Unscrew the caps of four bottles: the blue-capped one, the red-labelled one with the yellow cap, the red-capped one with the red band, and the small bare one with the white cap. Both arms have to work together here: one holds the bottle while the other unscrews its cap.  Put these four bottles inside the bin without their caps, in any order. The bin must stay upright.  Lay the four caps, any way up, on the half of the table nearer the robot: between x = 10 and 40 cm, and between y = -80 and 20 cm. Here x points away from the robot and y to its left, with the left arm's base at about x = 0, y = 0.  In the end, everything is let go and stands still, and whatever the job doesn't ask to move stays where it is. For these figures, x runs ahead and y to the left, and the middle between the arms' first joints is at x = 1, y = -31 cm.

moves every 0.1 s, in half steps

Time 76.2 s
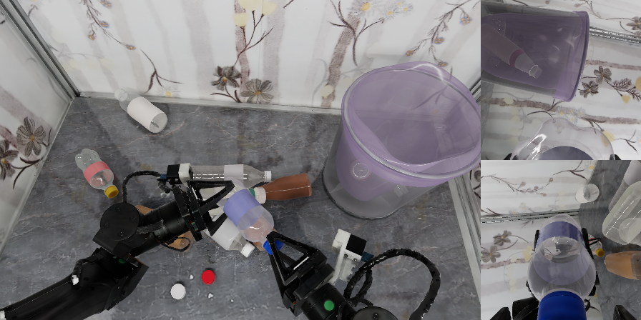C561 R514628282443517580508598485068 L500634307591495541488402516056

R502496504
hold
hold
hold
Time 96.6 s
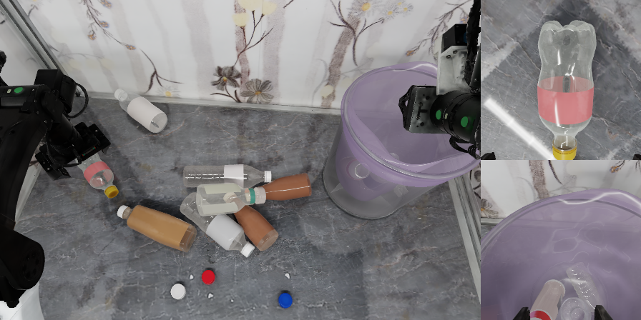C561 R579607337503568573600500495043 L411663340491599510575500567086

R500510500
R500506498
R502506498
R502506498 L497534510
R500506498 L494570519500504500500
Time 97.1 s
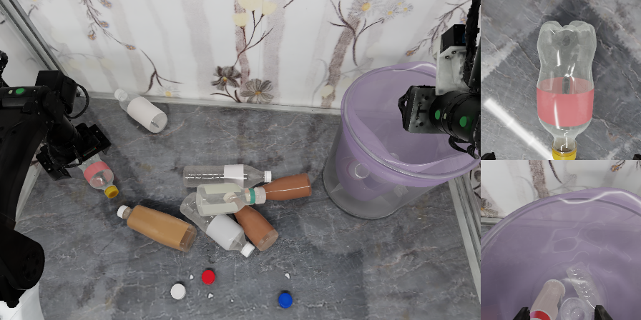C561 R579608337503568573600500495043 L411665340491599509575501567086

R500506498 L489600525
R500506498 L482612534
R502506498 L480596537
L478578533506502501500
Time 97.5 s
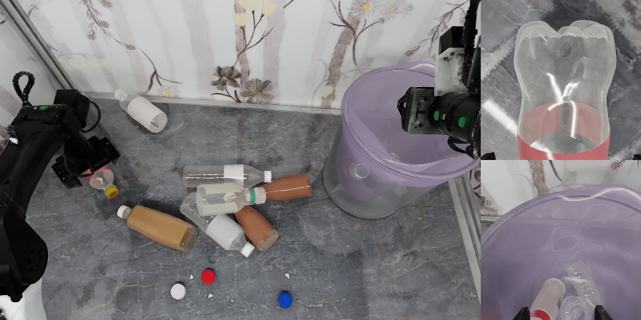C561 R579609337503569572600500495043 L410681342492599507575502566086

L481544526506500501500
L486520520506502501500
R500496500 L490510513
R500496500 L491510507
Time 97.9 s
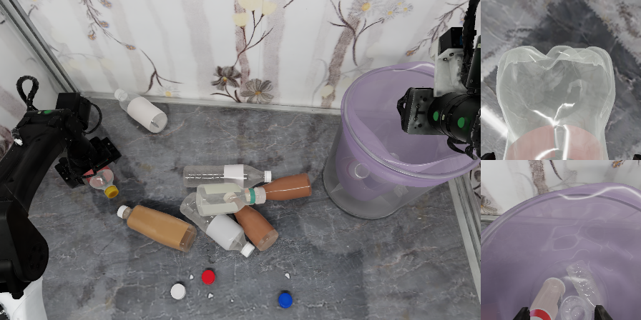C561 R579609337503569572600500495043 L409683345491599511575499566086

L490512503
R500496500 L492512501
R500496500 L492512499
R500496500 L494510499
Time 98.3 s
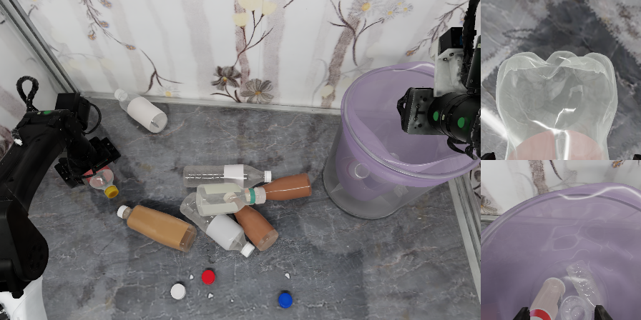C561 R579609337503569572600500495043 L409684345491599511575500566086

L496506498
R500496500
R500496500
R500496500
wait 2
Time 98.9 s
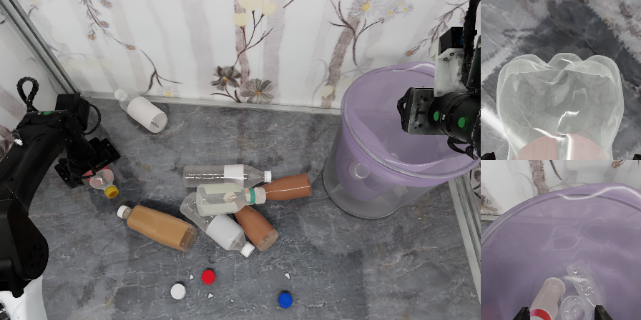C561 R579609337503569572600500495043 L408685345491599510576500565086

L500500500500498500460
L500500500500498500460
L500500500500498500460
L500500500500500500460
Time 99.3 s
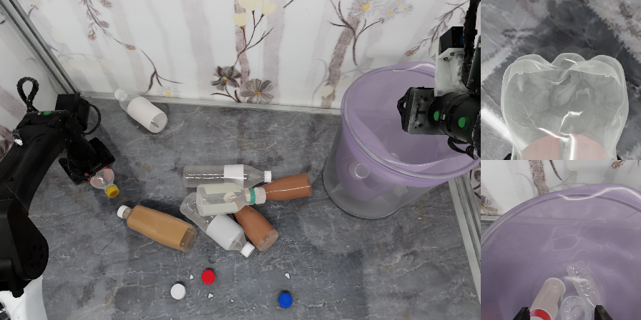C561 R579609337503569572600500495043 L408685345491599510576500565057

L500500500500500500460
L500500500500500500460
L500474504506500501490
L501448508512498501490
L520400534533494488490
L537350560555488475490
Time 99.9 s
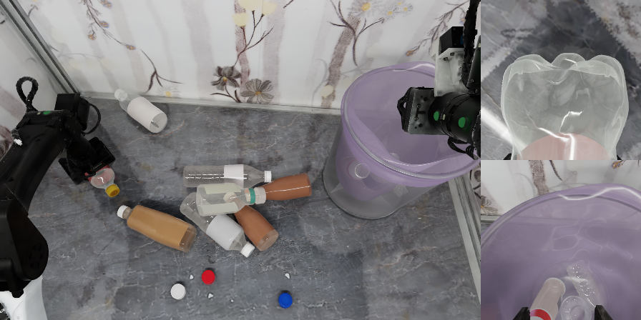C561 R579609337503569572600500495043 L409683346493599513575496566057

L573310552571486457490
L601290532578484444490
R474488481505510528500 L628308493573488437490
R447476464509518557500 L642330475569490435490
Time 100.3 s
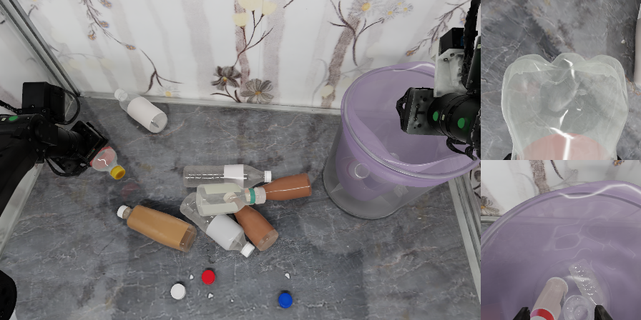C561 R578610336501570571600505493043 L420661345511590541563462568057

R424470422511522573510 L659352463564494432490
R407446392515522579510 L664358460564494430490
R398440373520520580511 L660354459568494429490
R402444375522522582506 L656348457572492427490
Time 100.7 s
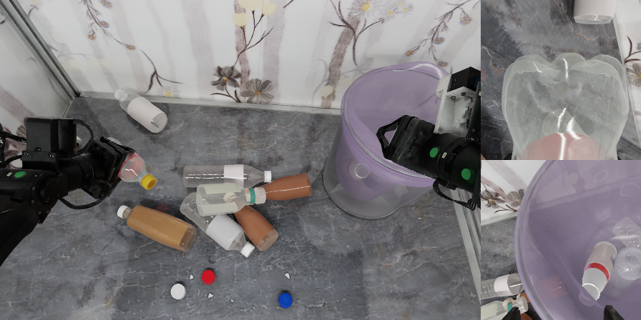C561 R565609317485567573590540482056 L443650332532574559544433560057

R411474380518522584509 L650342454576494425490
R416496387512524587506 L645338450578494424490
R423512392510526587509 L638328445581494420490
R427516396510528587506 L632316438585492417490
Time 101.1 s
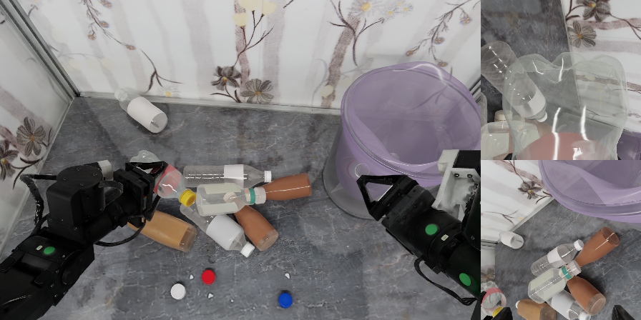C561 R551613295469556577565571474068 L466642319550544574520411540057

R440516398513530589500 L624294423591494403490
R452514403515536591500 L614274408593494388490
R440498398525518590500 L625348402571504399490
R424484390533500587500 L639426397546514414490
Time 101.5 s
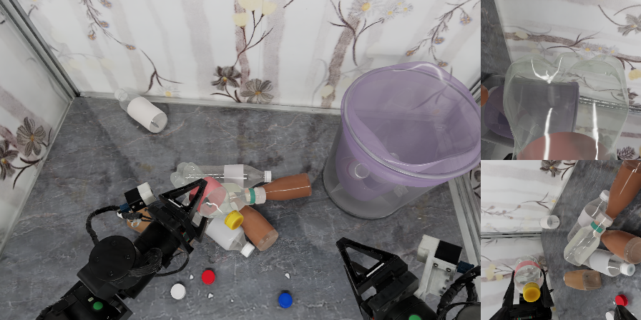C561 R539620273454537581530592474069 L491631305562503578487402514057

R417510431524490564500 L627510418521516443490
R417540476507488539500 L602552442504514467490
R443552525496500517500 L544488477511502471490
R467554542490508503500 L511432493518498468490
